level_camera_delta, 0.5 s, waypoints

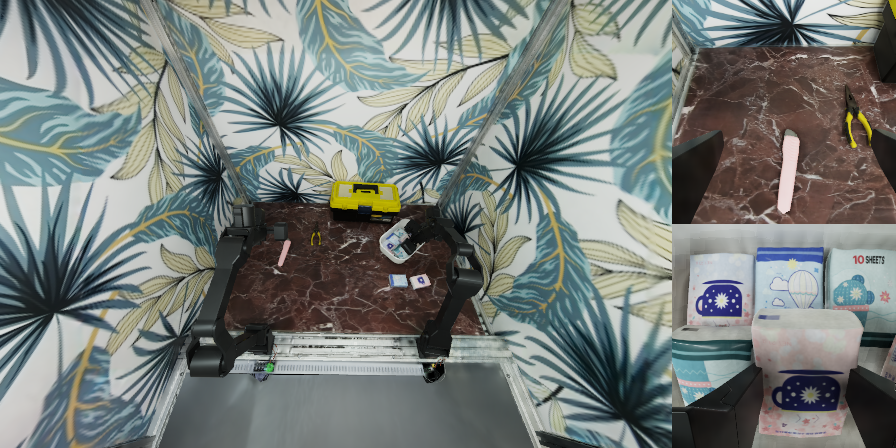R 357 825 529, -30 91 29, 72 2 69, 43. L -255 605 454, 3 64 76, 100 -2 -3, 86. Camera 891, 1 79 61, 100 -1 0

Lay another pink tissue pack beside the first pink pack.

R500428501500500500499 L500500500500500500501
